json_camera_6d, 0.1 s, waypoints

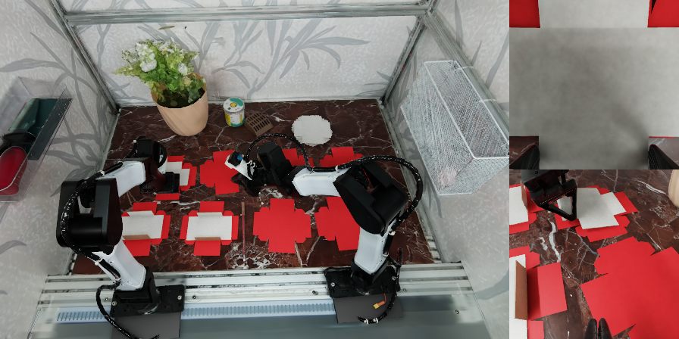R -62 33 935, -79 8 60, 31 -80 52, 2. L -307 64 999, 0 28 96, 100 -5 2, 79. Camera 903, -2 -54 -84
{"right": {"position": [-0.062, 0.033, 0.935], "rotation": [-0.522, -0.596, -0.609, 0.309, -0.799, 0.517], "gripper": 0.002}, "left": {"position": [-0.307, 0.064, 0.999], "rotation": [-0.049, -0.958, 0.281, 0.999, -0.047, 0.016], "gripper": 0.079}}

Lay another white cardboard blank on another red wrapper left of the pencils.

{"right": {"position": [-0.063, 0.032, 0.934], "rotation": [-0.526, -0.593, -0.610, 0.307, -0.801, 0.514], "gripper": 0.002}, "left": {"position": [-0.305, 0.063, 1.013], "rotation": [-0.042, -0.931, 0.364, 0.999, -0.042, 0.006], "gripper": 0.075}}
